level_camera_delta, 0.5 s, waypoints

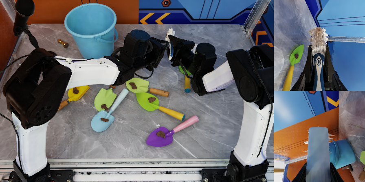R 129 572 603, -52 3 85, -27 94 -21, 32. L 97 548 542, 64 34 69, 29 -94 19, 45. Camera 720, 0 84 55, 100 0 0

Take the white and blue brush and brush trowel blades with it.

R500500500500500500468 L510499479498508500501
